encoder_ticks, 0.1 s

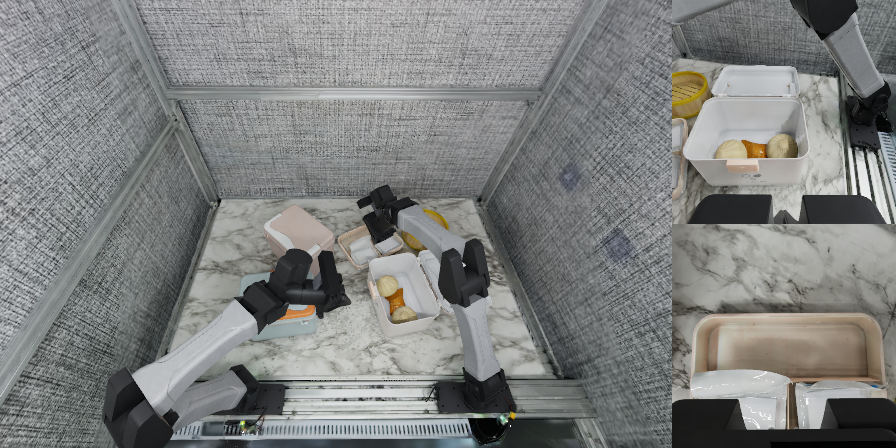R joints 25 132 116 -48 -2 -4, 469 -85 77, 39 22 -89, 49 -87 0, 17. L joints -41 62 51 -21 35 19, 180 37 219, 15 -89 -43, -98 -17 2, 0. Camera -121 66 900, 63 -1 -77, -1 -100 0
2330,3548,3371,1503,2024,2005,17,1585,2748,2625,1807,2447,2262,0

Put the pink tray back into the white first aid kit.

2328,3561,3371,1507,2022,1999,17,1585,2748,2625,1807,2447,2262,0
